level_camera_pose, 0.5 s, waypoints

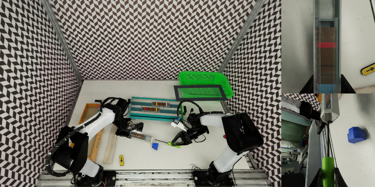R 186 781 285, -87 33 -35, 13 86 49, 18. L -55 782 341, 40 91 -10, -25 0 -97, 37. Camera 883, 0 77 63, 100 -1 0
R547695321413533465513586549018 L486696335540591490475500403037

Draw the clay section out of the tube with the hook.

R546694321413533464512586549002 L492696334540591491476501403025
